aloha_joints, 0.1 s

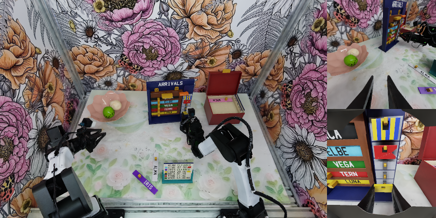R joints 30 130 55 71 22 2, 500 -90 93, 99 13 -5, 13 -99 0, 35. L joints 33 76 42 -20 65 51, 316 328 177, 70 -62 -35, -66 -75 0, 26. Camera -140 58 887, 65 -2 -76, -1 -100 2
[0.579, 1.329, 0.739, -0.347, 1.126, 0.884, 0.28, 0.520, 2.265, 0.966, 1.237, 0.390, 0.034, 0.38]

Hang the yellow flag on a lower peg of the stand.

[0.579, 1.329, 0.739, -0.347, 1.126, 0.884, 0.29, 0.510, 2.327, 1.004, 1.213, 0.388, 0.035, 0.34]
